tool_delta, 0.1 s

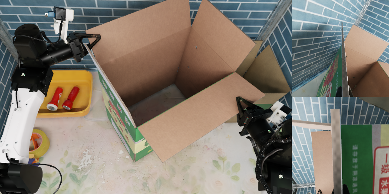R 307 564 338, -26 15 95, 8 99 -13, 5. L -132 484 506, 84 1 54, 49 -42 -76, 5. Camera 963, 3 85 52, 100 -4 0

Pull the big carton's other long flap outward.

R500500500500500500495 L500498499500500500495
